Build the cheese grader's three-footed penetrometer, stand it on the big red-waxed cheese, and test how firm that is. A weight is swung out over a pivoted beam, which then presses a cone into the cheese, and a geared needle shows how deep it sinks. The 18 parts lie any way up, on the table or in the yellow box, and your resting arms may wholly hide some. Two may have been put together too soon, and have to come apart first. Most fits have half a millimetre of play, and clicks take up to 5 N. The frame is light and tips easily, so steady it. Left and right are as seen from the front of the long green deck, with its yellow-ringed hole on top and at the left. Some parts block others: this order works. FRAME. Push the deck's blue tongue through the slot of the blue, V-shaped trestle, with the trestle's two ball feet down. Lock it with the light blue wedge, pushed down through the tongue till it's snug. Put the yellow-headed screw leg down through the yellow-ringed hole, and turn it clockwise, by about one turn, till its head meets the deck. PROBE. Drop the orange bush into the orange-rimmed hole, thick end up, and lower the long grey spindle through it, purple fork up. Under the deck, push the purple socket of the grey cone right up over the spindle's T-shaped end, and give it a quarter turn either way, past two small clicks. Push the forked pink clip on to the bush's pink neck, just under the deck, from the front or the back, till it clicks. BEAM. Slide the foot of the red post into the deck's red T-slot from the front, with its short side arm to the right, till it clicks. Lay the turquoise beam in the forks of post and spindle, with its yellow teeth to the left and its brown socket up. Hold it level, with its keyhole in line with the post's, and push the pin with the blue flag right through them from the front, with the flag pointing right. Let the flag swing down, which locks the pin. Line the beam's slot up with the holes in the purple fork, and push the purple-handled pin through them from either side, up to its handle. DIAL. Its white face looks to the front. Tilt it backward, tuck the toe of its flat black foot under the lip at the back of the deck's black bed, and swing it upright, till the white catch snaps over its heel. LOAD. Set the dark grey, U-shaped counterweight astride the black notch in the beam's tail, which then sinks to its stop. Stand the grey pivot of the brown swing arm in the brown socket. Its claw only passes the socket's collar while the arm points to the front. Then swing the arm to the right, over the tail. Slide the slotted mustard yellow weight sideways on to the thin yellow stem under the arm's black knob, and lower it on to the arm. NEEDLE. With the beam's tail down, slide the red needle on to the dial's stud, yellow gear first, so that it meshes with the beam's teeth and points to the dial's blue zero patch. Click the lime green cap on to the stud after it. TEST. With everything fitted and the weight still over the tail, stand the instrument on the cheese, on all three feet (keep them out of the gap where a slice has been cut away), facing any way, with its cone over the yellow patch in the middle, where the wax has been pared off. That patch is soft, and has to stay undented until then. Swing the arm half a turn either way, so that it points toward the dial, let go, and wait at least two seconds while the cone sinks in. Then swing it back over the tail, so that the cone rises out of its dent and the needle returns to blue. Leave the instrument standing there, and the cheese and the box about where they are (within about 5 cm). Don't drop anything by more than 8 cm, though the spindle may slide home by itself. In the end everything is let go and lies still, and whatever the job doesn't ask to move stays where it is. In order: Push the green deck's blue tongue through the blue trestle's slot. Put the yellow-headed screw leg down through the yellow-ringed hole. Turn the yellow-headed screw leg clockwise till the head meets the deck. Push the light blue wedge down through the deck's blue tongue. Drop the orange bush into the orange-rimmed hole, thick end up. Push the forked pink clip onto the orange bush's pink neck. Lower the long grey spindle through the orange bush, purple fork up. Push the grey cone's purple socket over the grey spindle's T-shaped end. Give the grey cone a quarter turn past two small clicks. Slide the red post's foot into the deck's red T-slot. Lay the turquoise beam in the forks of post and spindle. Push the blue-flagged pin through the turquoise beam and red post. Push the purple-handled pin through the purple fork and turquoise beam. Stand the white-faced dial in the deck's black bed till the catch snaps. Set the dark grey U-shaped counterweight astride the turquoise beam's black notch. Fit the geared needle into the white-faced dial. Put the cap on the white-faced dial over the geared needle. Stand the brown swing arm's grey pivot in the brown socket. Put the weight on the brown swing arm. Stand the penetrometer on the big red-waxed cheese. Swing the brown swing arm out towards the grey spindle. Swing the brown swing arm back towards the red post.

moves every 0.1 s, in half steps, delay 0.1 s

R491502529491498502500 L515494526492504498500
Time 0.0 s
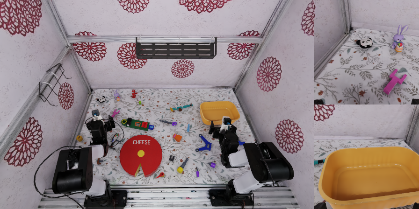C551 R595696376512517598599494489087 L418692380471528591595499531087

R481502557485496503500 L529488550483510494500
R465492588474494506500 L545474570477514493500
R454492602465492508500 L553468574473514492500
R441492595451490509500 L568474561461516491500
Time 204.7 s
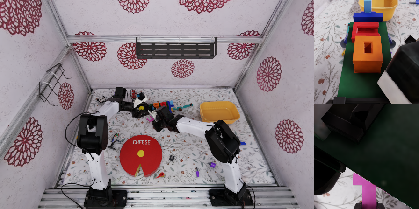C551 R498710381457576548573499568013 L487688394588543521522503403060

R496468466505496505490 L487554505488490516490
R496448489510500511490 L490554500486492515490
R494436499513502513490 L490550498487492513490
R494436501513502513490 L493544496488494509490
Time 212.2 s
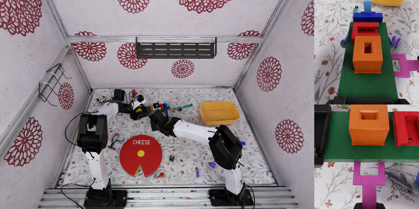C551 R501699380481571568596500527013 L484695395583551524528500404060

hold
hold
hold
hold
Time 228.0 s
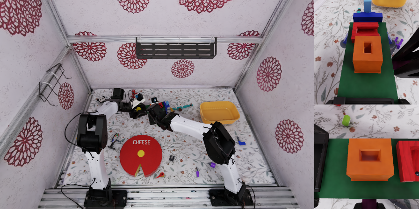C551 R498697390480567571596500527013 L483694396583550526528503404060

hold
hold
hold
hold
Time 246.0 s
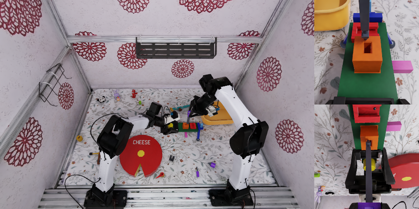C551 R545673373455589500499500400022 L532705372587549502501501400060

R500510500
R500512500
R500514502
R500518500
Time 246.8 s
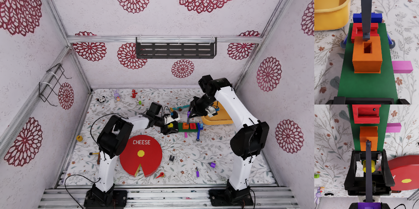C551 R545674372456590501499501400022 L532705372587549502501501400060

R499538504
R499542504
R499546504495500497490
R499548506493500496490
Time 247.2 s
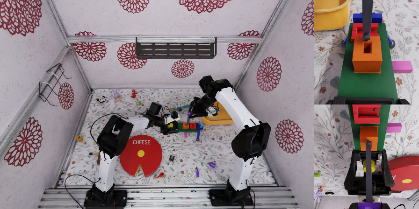C551 R545674372455589503499503400022 L532705372587549502501501400060

R499554506493500496490
R499558506491500496490
R499562506491500496490
R498562508489500495490
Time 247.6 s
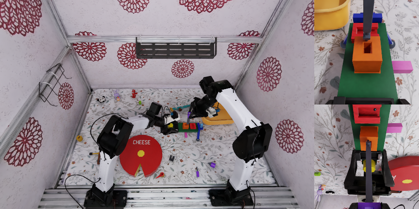C551 R545674371455589504499504400022 L532705372587549502501501400060

R498562508489500495490
R498562508487500495490
R498562508487500495490
R498562508487500495490
R498560508487500495490
R498562508487500495490
R498562508487500495490
R501522504493498496490
R502482500500498500490
R502478500
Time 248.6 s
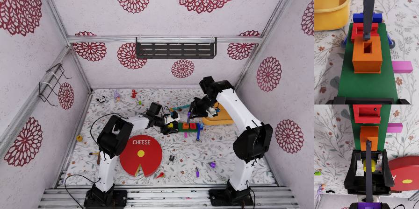C551 R545674371455589504499504400022 L532705372587549502501501400060

R502474500
R502472500
R501470504
R503480505503496507490
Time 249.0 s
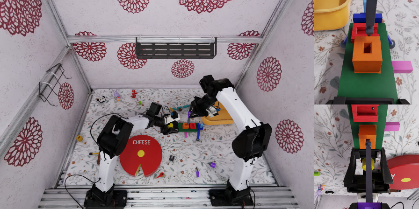C551 R546672371455589503499503400022 L532705372587549502501501400060

R506490508501494513490
R507498506498494518490
R508500508499494522490
R509504506497492524490
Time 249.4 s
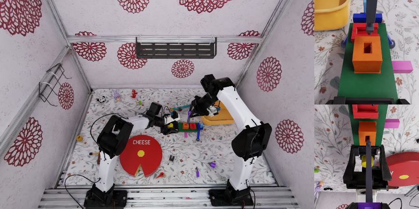C551 R546671371452588501501502400022 L532705372587549502502501400060

R504504507498492526490
R500500508501492521490
R497496505503494515490
R496490507506496512490
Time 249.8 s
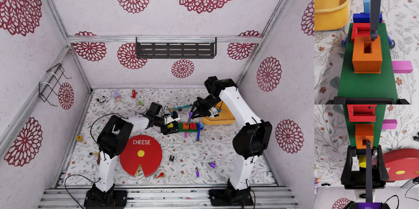C551 R548673371445584497503498400022 L532705372587549502502501400060

R496490507504498509490
R498490508504498507490
R500492508504500507490
R500492508505500505490
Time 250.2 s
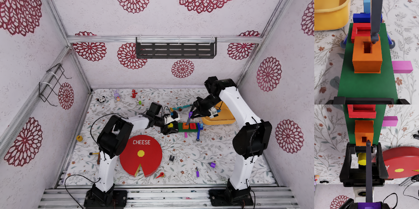C551 R547673371443582496505499400022 L532705372587549502502501400060

R500494508
R499496504
R500496502
hold
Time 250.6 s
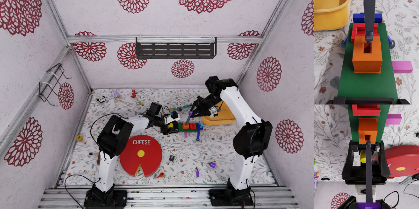C551 R547672372442581497505500400022 L532705372587549502502501400060

hold
hold
R500500502500498502490
R499500504497496505490
R499500504497496505490
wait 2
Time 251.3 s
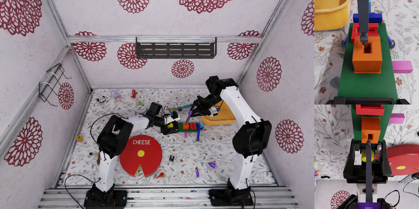C551 R547673373440580497506500400022 L532705372587549502502501400060

R499496496
R499496496
R499498496
hold
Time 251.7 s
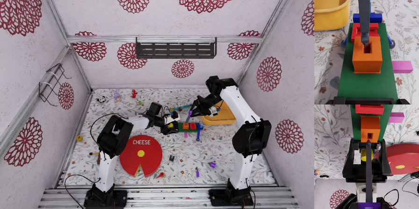C551 R547672373440580496507500400022 L532705372587549502502501400060

hold
hold
hold
hold
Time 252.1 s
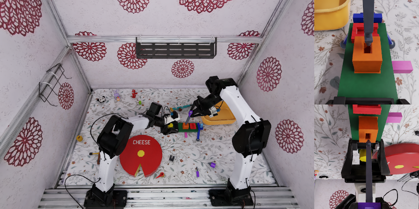C551 R547672372440580495507499400022 L532705372587549502502501400060

hold
R498502501
R496504501500502498490
R496504501
R498506501
R500510502
R500514502
R500518502
R500520500
R500518500
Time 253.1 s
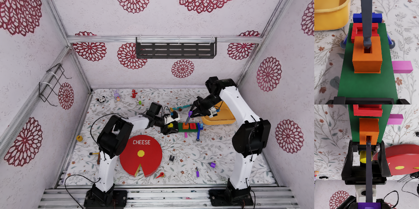C551 R547674373440580495507499400022 L532705372587549502502501400060

R500518500
R500516502
R500514500
R500514500
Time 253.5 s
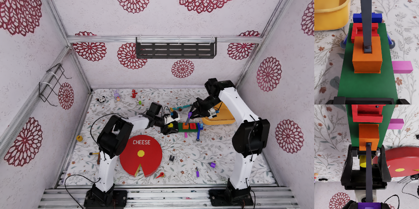C551 R547676373440580494507498400022 L532705372587549502502501400060

R500516500
R498520500
R498524500
R498524500
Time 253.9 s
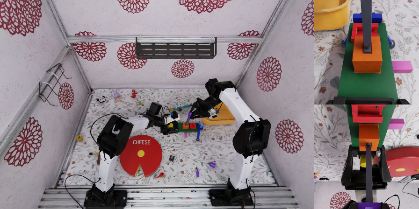C551 R547677373439579495506499400022 L532705372587549502502501400060

R498524500
R498524500
R498524500
R498522500
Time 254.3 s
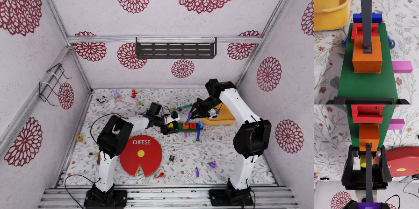C551 R547677373439579496505499400022 L532705372587549502502501400060

R498520500
R498516500
R498510500
R498508500
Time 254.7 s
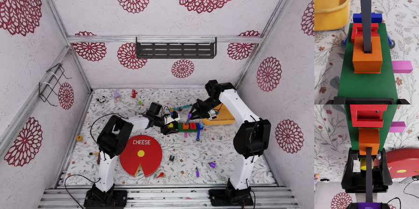C551 R547678373439579496505499400022 L532705372587549502502501400060

R498508500
R500516500
R502524500498500500490
R502536500
R502548500
R500560502497500497490
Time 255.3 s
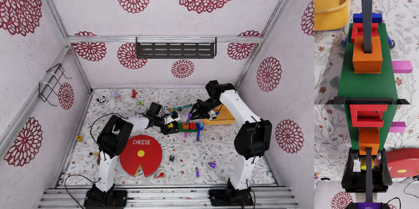C551 R547679372438578497505500400022 L532705372587549502502501400060

R499572504495498495490
R497580505495496495490
R497588505492496492490
R496594507492496492490
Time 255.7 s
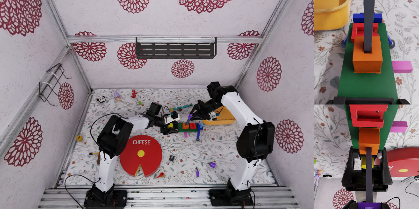C551 R548679372436577500504503400022 L532705372587549502502501400060

R496594507490496489490
R498598508489496487490
R500602508489496485490
R502610509490494483490
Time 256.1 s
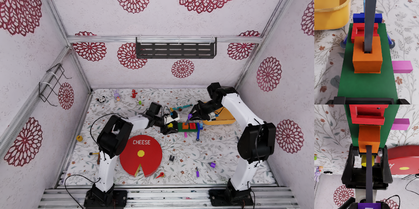C551 R547679372434575501503505400022 L531705372587549502502501400060

R504614509490494483490
R506614510490494481490
R506608510490494479490
R508608510489496477490
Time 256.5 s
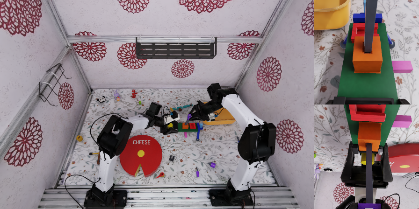C551 R546679371432573502503505400022 L531705372587549502502501400060

R510608509489496477490
R512608509489496477490
R512608509489496475490
R512608509489496475490
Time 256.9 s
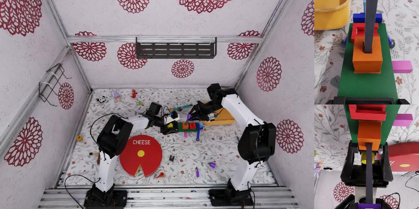C551 R545679372431572502503505400022 L531705372587549502502501400060

R512608509489496475490
R512608509489496475490
R510582509491496477490
R508554508490496479490
R504540507488496481490
R501524504489496485490
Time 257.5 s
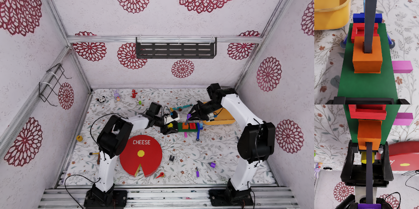C551 R545679372431572500503504400022 L531705372587549502502501400060

R499508504493496488490
R498492501494496490490
R498492500496496493490
R500490500
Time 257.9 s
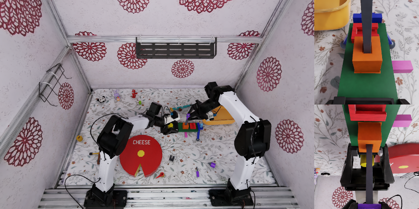C551 R545680373434575496505499400022 L532705372587549502502501400060

R500486500
R500484500
R500484500
R500484500
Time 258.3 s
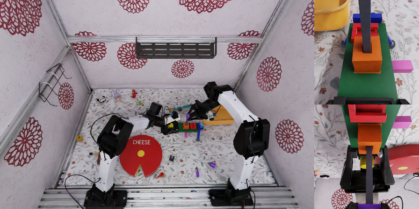C551 R545680373435576496505499400022 L532705372587549502502501400060

R500486500
R500492500
hold
hold
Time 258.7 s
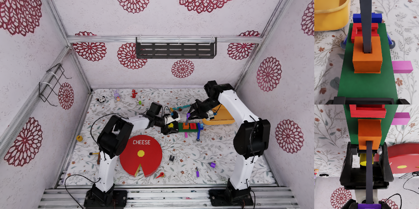C551 R545678373435576496506499400022 L532705372587549502502501400060

hold
R500506502
R500512500
R500516500502500500490
R500522498
R500526498
R500500500
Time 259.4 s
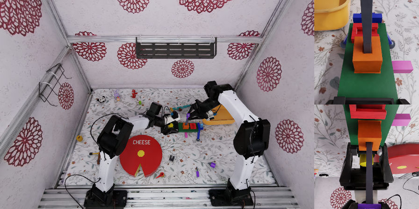C551 R545679372435576496506499400022 L532705372587549502502501400060

R500500500
R500496500
hold
hold
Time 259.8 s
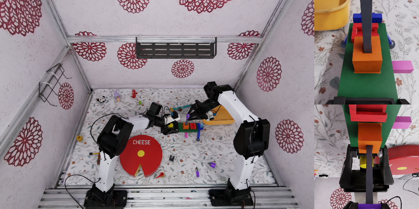C551 R545680373435576495506499400022 L532705372587549502502501400060

R500506500
R500512500
R498518500
R499520498
R498520500
R500520500
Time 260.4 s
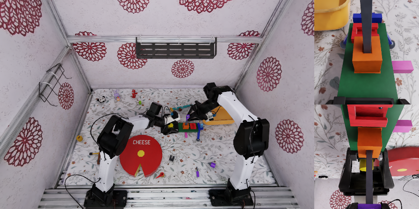C551 R544682372435576495506499400022 L532705372587549502502501400060

R500518500
R500518500
R500518500
R500518498
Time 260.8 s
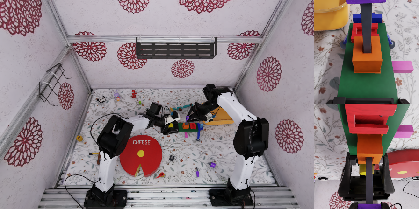C551 R544684372435576495506499400022 L532705372587549502502501400060

R500520500
R500520500
R500518500
R500520500
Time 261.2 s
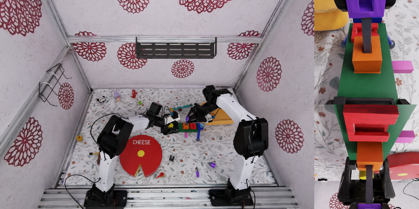C551 R544687372435576495506499400022 L532705372587549502502501400060

R500522500
R500520500
R500522500
R500524500
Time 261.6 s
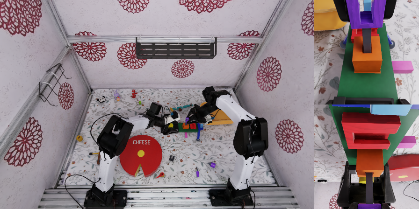C551 R544689372435576495506499400022 L532705372587549502502501400060

R500522500
R500522500
R500524500
R500524500
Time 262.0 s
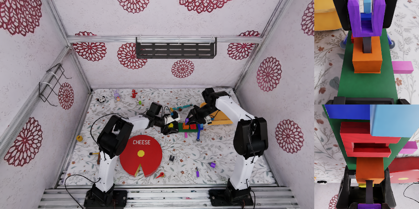C551 R544691372435576495506499400022 L532705372587549502502501400060

R500520500
R500516500
R500512500
R500512500
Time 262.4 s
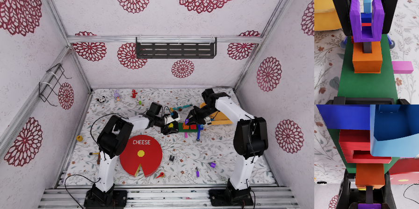C551 R544692372435576495506499400022 L532705372587549502502501400060

R500508500
R500506500
hold
hold
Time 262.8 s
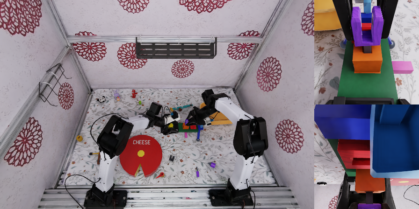C551 R544694372435576496506500400022 L532705372587549502502501400060

hold
R500498502500500500526
R500498500500500500526
R500498500500500500518
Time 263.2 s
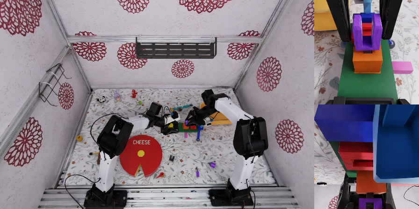C551 R544694373435576496507501400037 L532705372587549502501501400060

hold
hold
hold
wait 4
R506492499
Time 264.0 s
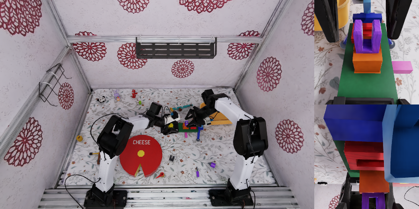C551 R544694373435576497506501400046 L532705372587549502501501400060

R512488503
R521476505
R528466504
R536462504
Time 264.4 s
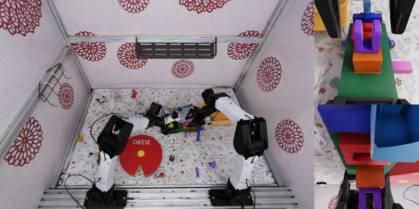C551 R545692372435576495507500400046 L532705372587549502501501400060

R540462503
R539460501
R537460498
R539484474500504500500
